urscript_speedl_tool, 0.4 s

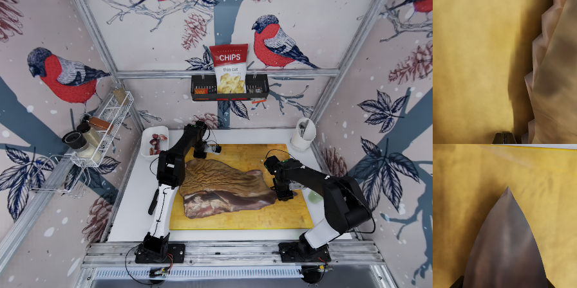R 324 825 370, 30 95 0, 6 -2 -100, 52. L -82 836 607, 15 99 7, -7 8 -99, 0. Camera 876, -1 76 65, 100 1 0

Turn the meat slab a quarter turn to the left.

speedl(in_tool([0.030, -0.051, 0.000, 0.14, 0.15, -0.18]), a=5) # right
rq_move(159) # right
speedl(in_tool([-0.007, 0.015, -0.002, -0.06, 0.01, -0.07]), a=5) # left
rq_move(255) # left
